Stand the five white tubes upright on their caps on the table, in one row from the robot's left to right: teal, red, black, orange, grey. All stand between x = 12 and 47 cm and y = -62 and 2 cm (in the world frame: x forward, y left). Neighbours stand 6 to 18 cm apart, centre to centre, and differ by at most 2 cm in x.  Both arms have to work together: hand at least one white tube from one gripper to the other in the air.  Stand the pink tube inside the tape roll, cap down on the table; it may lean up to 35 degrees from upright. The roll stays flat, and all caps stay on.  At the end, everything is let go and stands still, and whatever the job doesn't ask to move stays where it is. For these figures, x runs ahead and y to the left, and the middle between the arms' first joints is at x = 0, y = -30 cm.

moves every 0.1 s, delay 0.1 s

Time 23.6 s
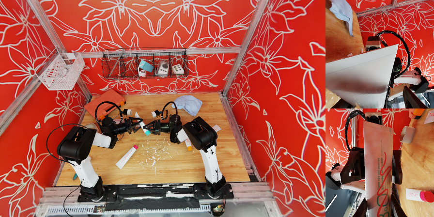C551 R469685367400494493493598518033 L469682375596498530505402478064

L500510503496499501493
L500509502496499501500
L500508502496499501500
L500508501497499501500
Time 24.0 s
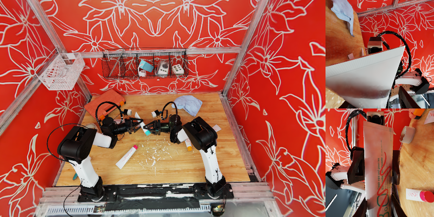C551 R469685367400494492493598519033 L469683375595499530505402480054

L500506501498500500460
L500504500499500500460
L500501499500500500465
L500500499500500500465
